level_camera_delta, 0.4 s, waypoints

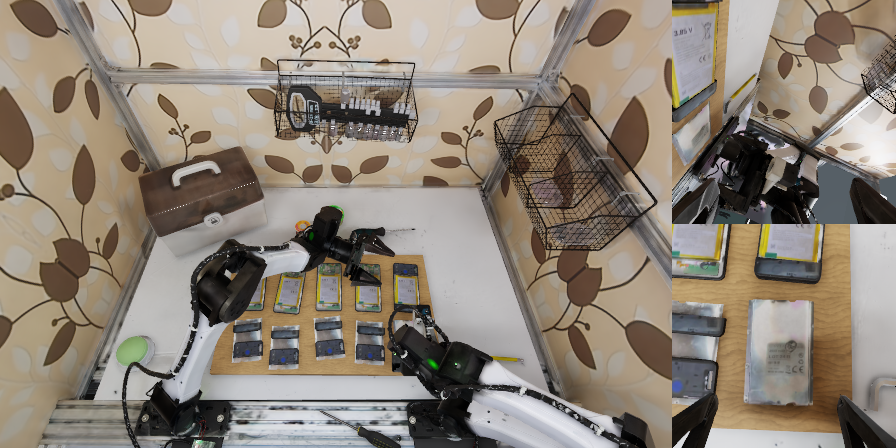R 197 826 258, 0 87 50, 100 0 -1, 88. L 125 752 442, 92 12 -38, 27 -89 37, 90. Camera 894, 1 79 61, 100 -1 0

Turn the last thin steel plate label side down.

R500501500500500500501 L500477500505498496499
